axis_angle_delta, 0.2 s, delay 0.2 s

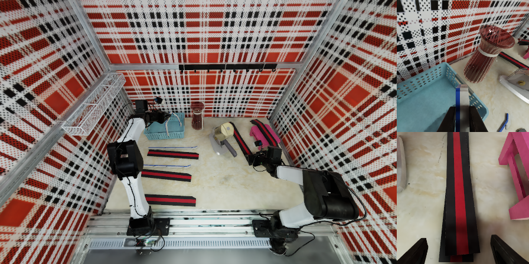R 386 -287 45, 72 21 -66, 28 -96 0, 76. L 585 267 211, 64 -62 -46, -60 -77 21, 15. Camera -43 58 798, 64 1 -77, 1 -100 0

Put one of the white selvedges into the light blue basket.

right rotation: -0.49 -0.35 -0.80 0.1; gripper: 7.6
left position: 3.4 0.3 -2.3; rotation: 0.44 -0.88 0.17 10.1; gripper: 0.0
